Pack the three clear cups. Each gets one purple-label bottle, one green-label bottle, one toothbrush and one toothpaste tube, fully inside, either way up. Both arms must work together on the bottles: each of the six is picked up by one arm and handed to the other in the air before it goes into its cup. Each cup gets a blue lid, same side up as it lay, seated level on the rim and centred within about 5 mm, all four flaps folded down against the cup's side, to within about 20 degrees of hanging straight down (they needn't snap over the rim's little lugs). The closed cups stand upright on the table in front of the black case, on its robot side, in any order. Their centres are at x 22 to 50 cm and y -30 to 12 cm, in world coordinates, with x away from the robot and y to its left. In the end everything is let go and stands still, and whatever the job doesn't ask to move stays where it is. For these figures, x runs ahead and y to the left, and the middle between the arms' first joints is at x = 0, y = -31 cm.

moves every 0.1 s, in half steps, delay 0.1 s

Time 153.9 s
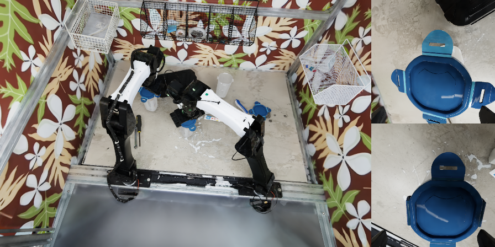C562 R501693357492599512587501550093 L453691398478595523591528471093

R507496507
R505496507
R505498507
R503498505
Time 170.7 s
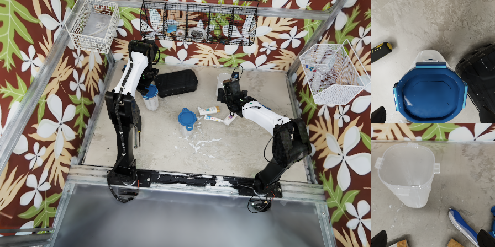C562 R559699402517561577599493485093 L453691403488599509535495594093

R502480498506500501500 L561500461487576514500
R500488498 L573496451487600516500
L575488437484620521500
L572476432485630524500
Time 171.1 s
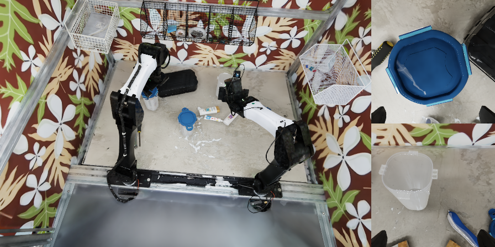C562 R560695402516559579599494485093 L463693397485599506566505575093

R500504500 L567468429488634530500
R500504500 L563470427489634537500
R500504500 L568468424494634540500
R500504500 L572464420500634543500
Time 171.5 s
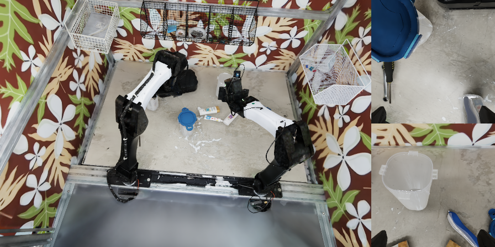C562 R560695402516559579599494485093 L476690385478597512596520517093

R500504500 L585472408500634533500
R500506500 L595482400495632524500
R500506500 L595502400488622512500
R502506498 L594520402481612502500
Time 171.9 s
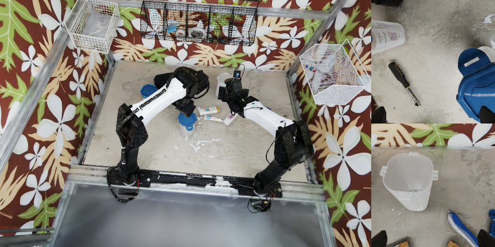C562 R560695402516559579599494485093 L491688368475593525580535451093

R502506498 L570524424482582499500
R502506498 L554520443485558493500
R500504500 L534508470490532490500
R500504500 L523500486494516489500
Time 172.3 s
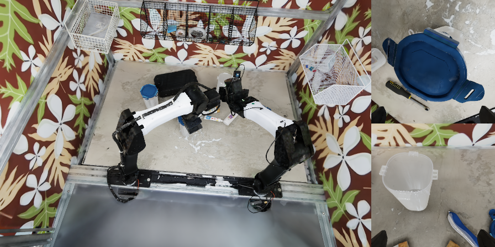C562 R560695402516559579599494485093 L500692355482595525548531418093

L518494493498506489500
L514494492498504489500
L513494494500502490500
L511494494500502490500
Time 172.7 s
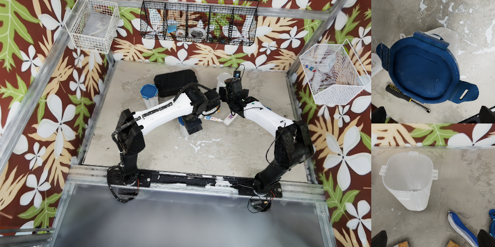C562 R560695402516559579599494485093 L501692355483595525547530417093

L511494494500500492500
L507496495
L505500497
hold
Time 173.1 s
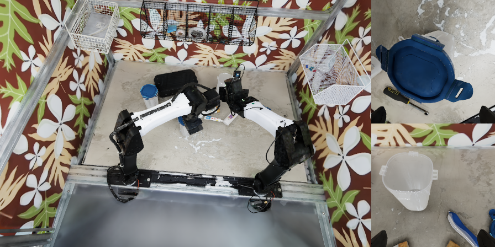C562 R560695402516559579599494485093 L502691354487596525548528416093

hold
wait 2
L506498503497512493500
L513498505492526486500
L510496520500544480500
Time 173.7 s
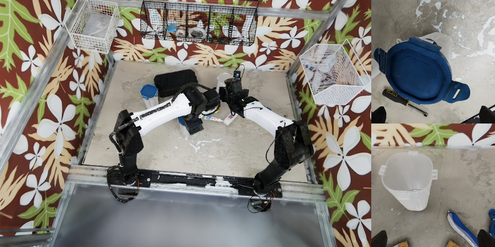C562 R560696402516559579599494484093 L503691354489596524546526415093

L507494536507556477500
L498496542514548482500
L498498542517540487500
L506502530514526492500
